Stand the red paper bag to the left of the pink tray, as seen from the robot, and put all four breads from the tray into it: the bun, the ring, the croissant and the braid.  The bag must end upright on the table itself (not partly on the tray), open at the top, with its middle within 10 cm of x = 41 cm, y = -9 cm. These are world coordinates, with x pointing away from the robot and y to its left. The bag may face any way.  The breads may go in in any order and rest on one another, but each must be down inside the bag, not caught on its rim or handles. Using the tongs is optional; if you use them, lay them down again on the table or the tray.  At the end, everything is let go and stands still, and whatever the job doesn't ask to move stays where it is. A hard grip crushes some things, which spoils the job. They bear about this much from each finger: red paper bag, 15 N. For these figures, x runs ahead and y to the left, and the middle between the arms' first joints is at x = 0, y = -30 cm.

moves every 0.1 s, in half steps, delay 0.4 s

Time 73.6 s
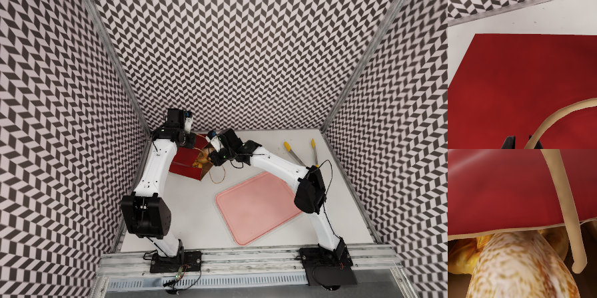C551 R488673381441569542567513573053 L464653388508578562597507478008

R473492514506496511500
R473492514506496511500
R473492514506496511500
R475490513506496511500
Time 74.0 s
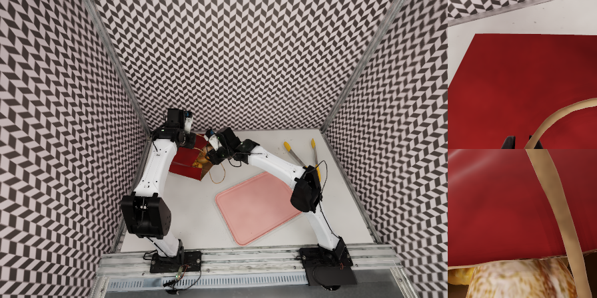C551 R486673382441568542567513573053 L464653388508578562597507478008

R481490511506498511500
R486486509505498509500
R492486507505500507500
R495492504
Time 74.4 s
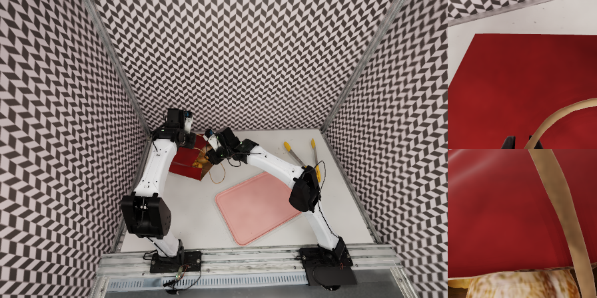C551 R485674383440568542566513574053 L464653388508578562597507478008

R499496503
hold
hold
hold
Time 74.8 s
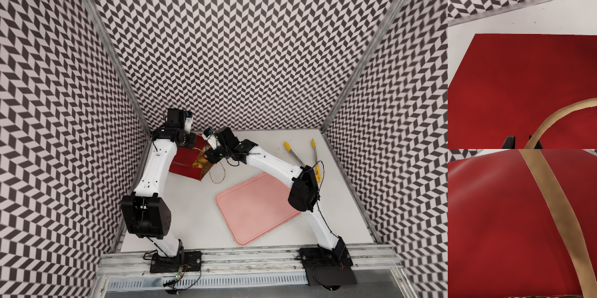C551 R483672384437564543565514575053 L464653388508578562597507478008

R502500499497500499534
R502502499497500499534
R502504499497500499520
R505512496
R504514494
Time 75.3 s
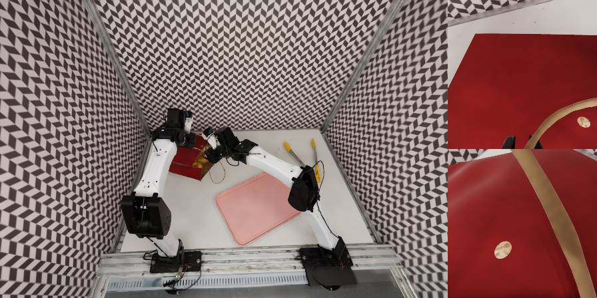C551 R483672384436564543565514575060 L464653388508578562597507478008

R504514494
R502512495
R503512497
R525498480500500500500
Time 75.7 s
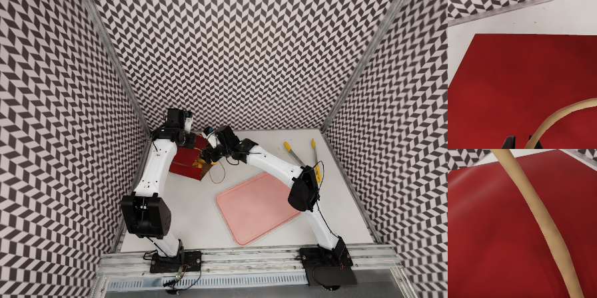C551 R482671385436563544565514575086 L464653388508578562597507479008

R545484466503500503500
R566466454504500505500
R567410456514500514500
R558390466517500517500
R556404467516500515507
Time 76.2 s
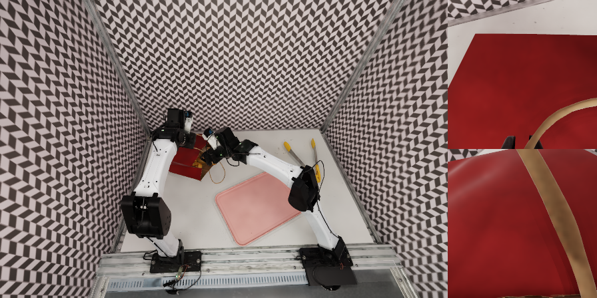C551 R485676383438567541565514575086 L464653388508578562597507479008

R556426462513498512507
R566448454510498509500
R550450467510498509500
R550444467512498510500 L496490506509500507500
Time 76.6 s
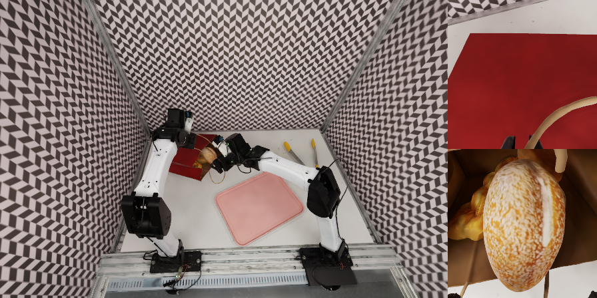C551 R497675374440569540566515574087 L465653388509578562597507478008

R551440464512496510500 L495480510516502515500
R566448452511496507500 L494472513523504521500
R551446464512496508500 L494468507522504520500
R552450462509496507500 L498460505525504521500
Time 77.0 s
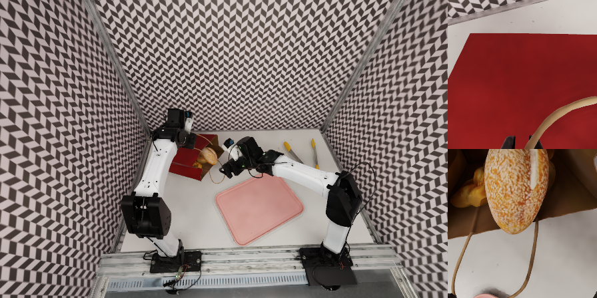C551 R507673367439569540566515574092 L465653388508578562597507478008

R556458456508496505500 L501454504527506522500
R568466447506496504500 L503454503528506524500
R554464456506498504500 L503460501524506519500
R554464456506496504500 L499456503524506519500
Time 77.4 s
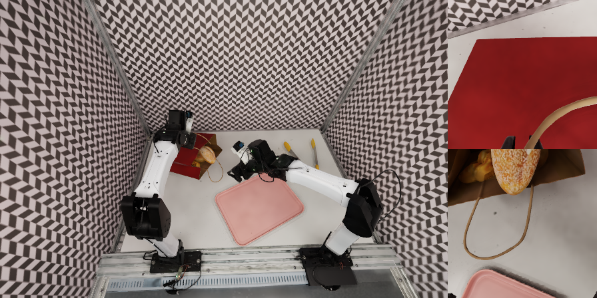C551 R516670361439568540566515574092 L463652390502574567596516479008

R559472451505496502500 L499456503527504520500
R574480441 L501454502528504524500
R559478451 L503458501525504521500
R559468457506498504500 L503454497527502522500
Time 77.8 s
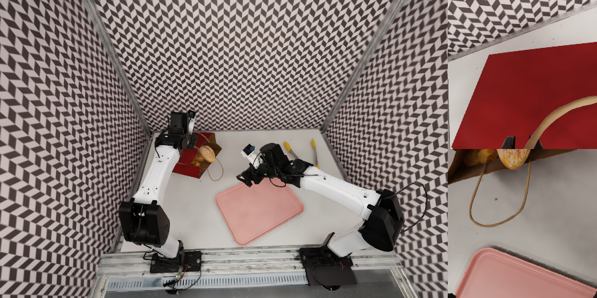C551 R525668355438568540565516574092 L463649390497567574594527479008

R561468458508500505500 L505450492530502523500
R571470455508500505500 L508448486531500525500
R551472464508500505500 L526442471533502526500
R524478478506496504500 L540440459533502526500
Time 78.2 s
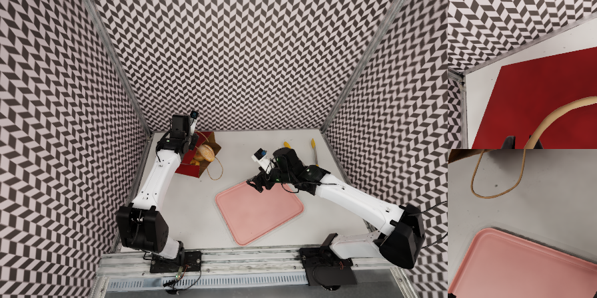C551 R535665347438567541565515574092 L463646390492559580590540480008

R506492487 L555440448534502524500
R503500490 L557434447535502521500
R504498492 L553434448535500519500
R502498493 L551436449535498519500
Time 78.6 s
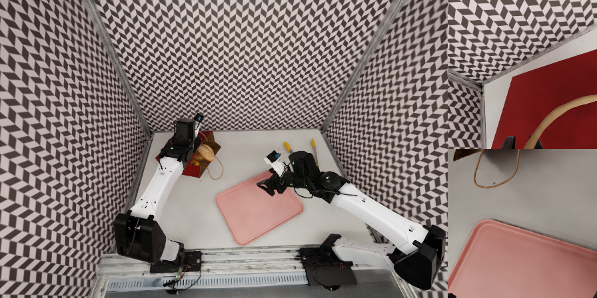C551 R544661343437564544566515574092 L468643386487549586583553482008

R502496495 L551440447535498519500
R503494497 L550442445535498519500
R501492497 L548440446534496517500
R501492497 L548436446535496515500
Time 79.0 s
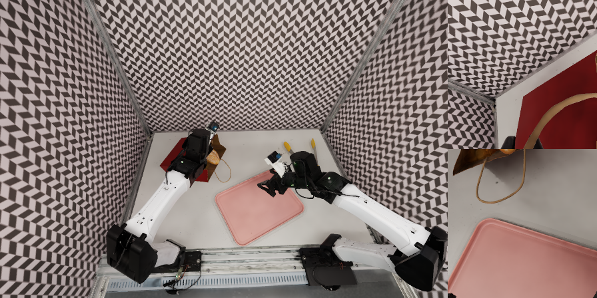C551 R544662342436564542565515574092 L478638378487538592576563485008

R500494500 L544440447532498512500
L538450452527498509500
L528454460524498506500
L514462474518496502500
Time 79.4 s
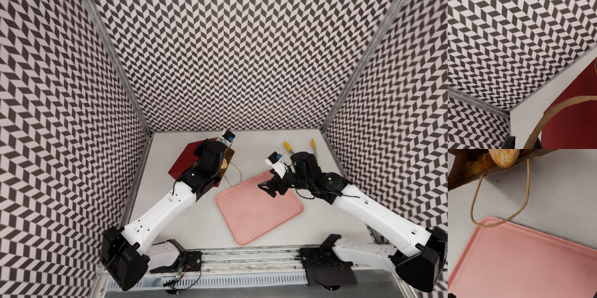C551 R544662342436564542565515575092 L489634370487524596567573490008

L511470477515498501500
L511474479513500500500
L517480477511502500500
L516480479509502501500
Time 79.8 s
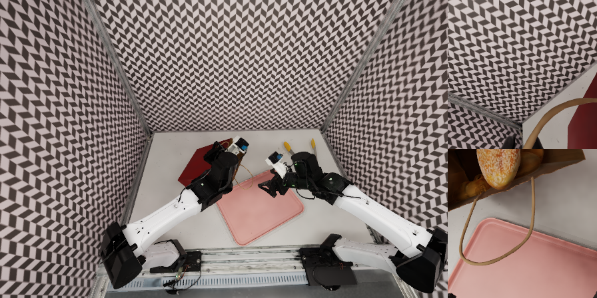C551 R544661342436564543565515575092 L498630363488513598561579496008

L512482481508502499500
L511486483508502499500
L513488484506502500500
L515490484506502500500
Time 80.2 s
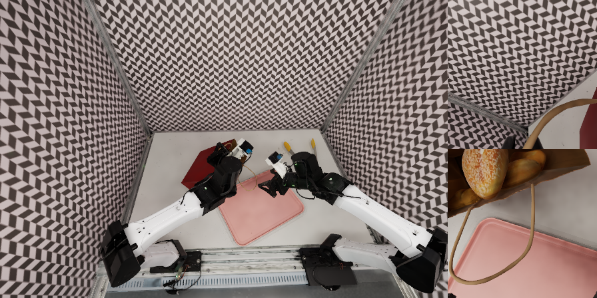C551 R544661342436564543565515575092 L501628360489509599558581500008

L512490487506502498500
L509492490506502498500
L504494494
L503496497
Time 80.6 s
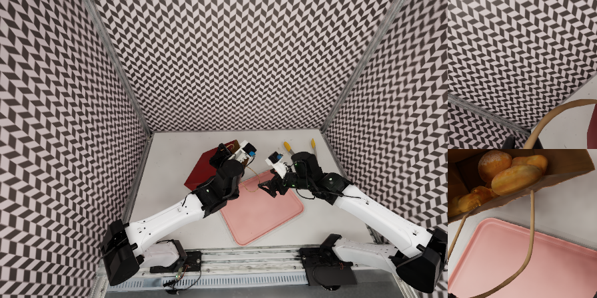C551 R544661342436564543565515575092 L502627358489507599557582501008

L505496496
L505498496
L505498496
L503496497
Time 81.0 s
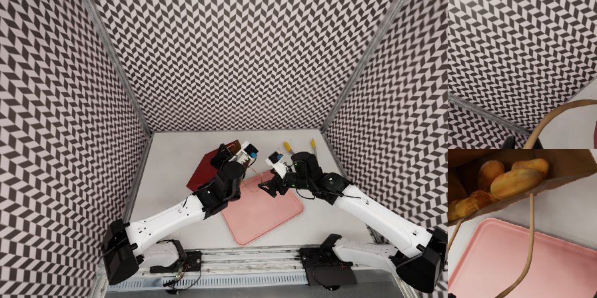C551 R544661342436564543565515575092 L503627357489505599557582502008

L502496499
hold
hold
hold
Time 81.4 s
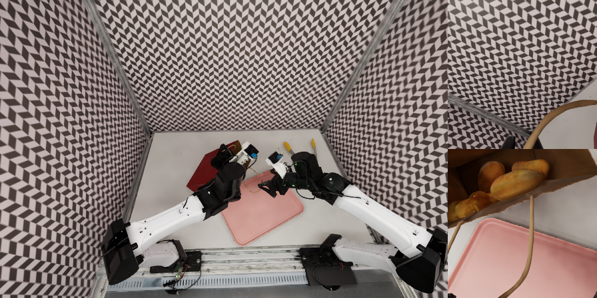C551 R544661342436564543565515575092 L504627357490504599557582502008

hold
hold
R522498479497498497500
R544498458494496496500
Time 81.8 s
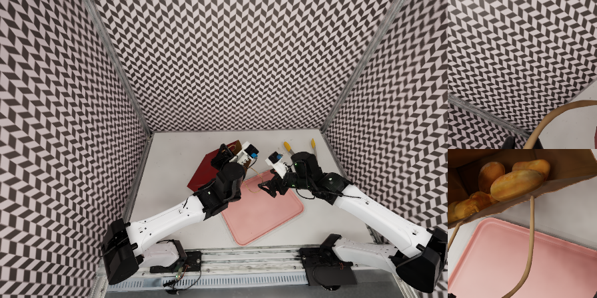C551 R544662342436564543565515575092 L504626357490504599557582503008

R550496450494494496500
R558482449500498500500 L480506510492506490500
R564482453503500501500 L463516520484512480500
R549496465 L440512529481514471500
R526508473 L428512535478510470500
R506522481494494496500 L460518525480512482500
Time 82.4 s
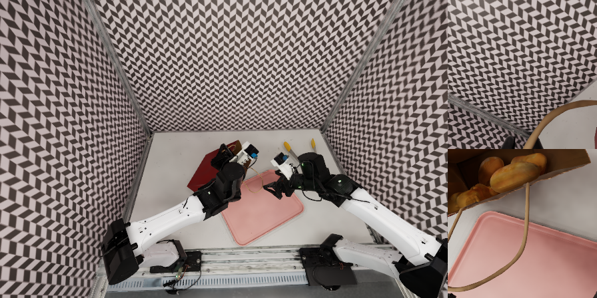C551 R550658338436564543565515575092 L504627357490504599558581502008

R501524487493496494500 L467522525480512482500
R500522489494496496500 L460522530480512480500
R501520491495498498500 L466520523482510485500
R502518493 L454520526481508484500
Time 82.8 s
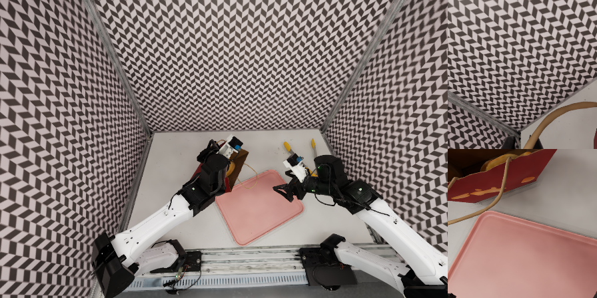C551 R556654335436561546566514574092 L492625362492509599569572499008

R500510496 L452522526480510482500
L465520521484510485500
R499496498 L455522523483508483500
R499496498 L455522523483510483500
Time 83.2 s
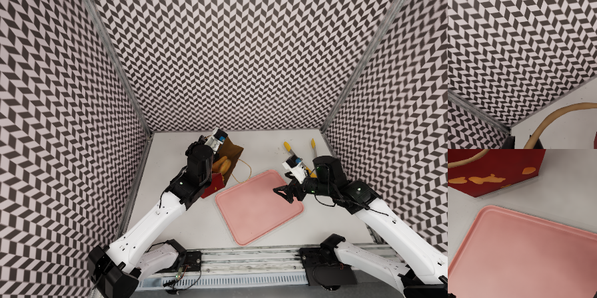C551 R557657334436563544566515574092 L484625366495514599576565495008

L465522520484510485500
L455522523484508485500
L455522529483510483500
L467522525486510486500
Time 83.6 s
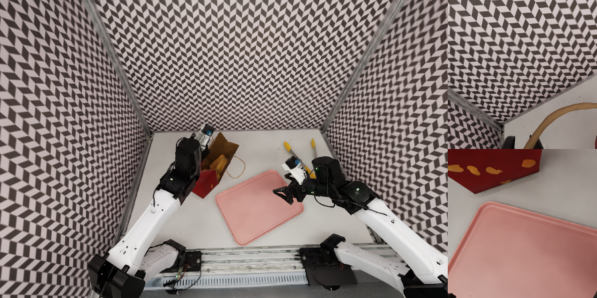C551 R557658334437564543566515574092 L475626371497519598582557492008

L457522527486508484500
L457520527487508481500
L467518525487508483500
L457520527487506483500
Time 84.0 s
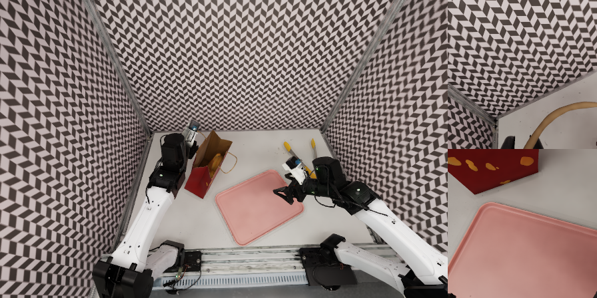C551 R557657333436564544566515574092 L465628375497524597586550490008

L460518525489506483500
L467514521491506486500
L466516519491502486500
L474512516491504488500
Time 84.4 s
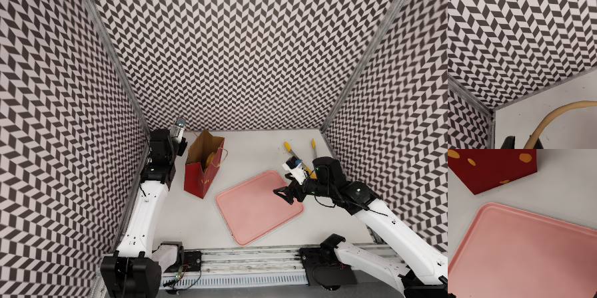C551 R557657333436564544566515574092 L455631379499529596590542488008

L472512517491502488500
L477510513492502490500
L483508511495502491500
L484506508495502491500
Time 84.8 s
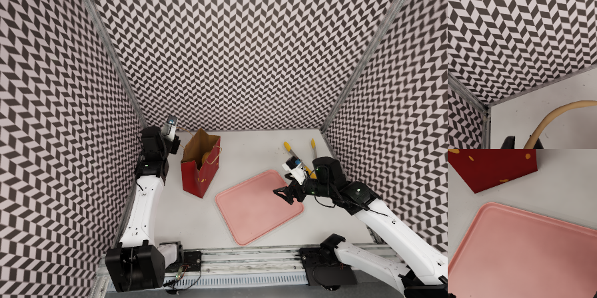C551 R557657333436564543565515574092 L449633382501532595592537487008

L482506509495500493500
L483504511495500493500
L483504511495500493500
L480504510495500493500
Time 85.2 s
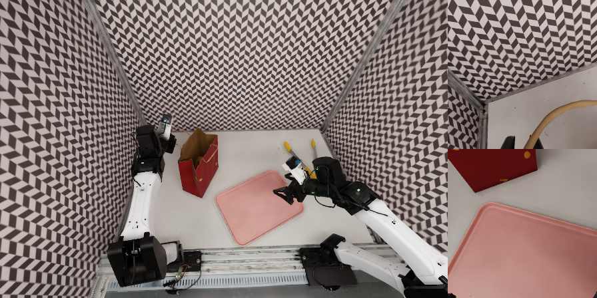C551 R557657333436564543565515574092 L445635384502534594594532486008

L482504509495500493500
L489502506496500495500
L495500504
L497500503
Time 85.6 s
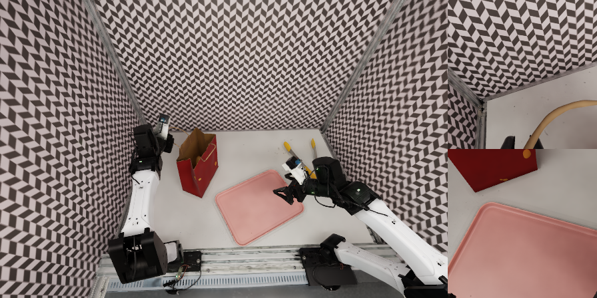C551 R557657333436564543565515574092 L443636385503535594594530486008

L497498503
L497498503
L496500501
L496502500
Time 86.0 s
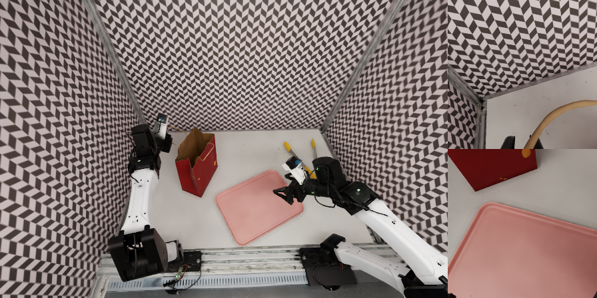C551 R557657333436564543565515574092 L442636386503536593595529486008

hold
hold
hold
hold
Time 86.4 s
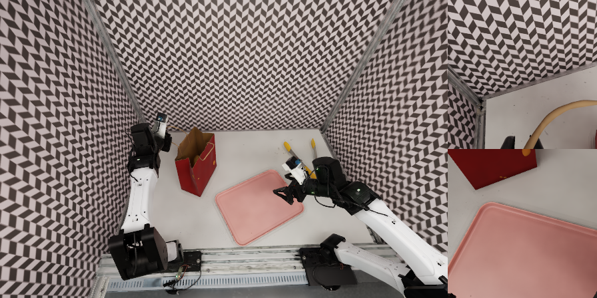C551 R557657333436564543565515574092 L442636386503536593595528486008

L500502500498500501532
L500502500498500501532
L500504500498500501517
L500510500
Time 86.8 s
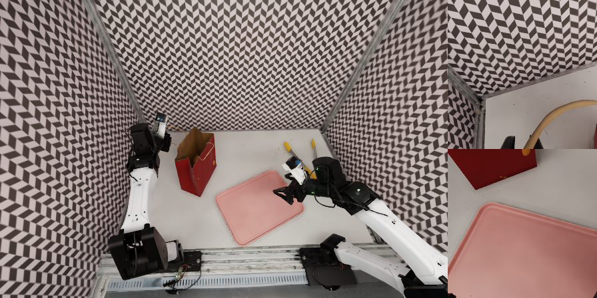C551 R557657333436564543565515574092 L441636386503537593595528486008

L500512500
L502510499
L504514492494502500500
L505518485491502499500
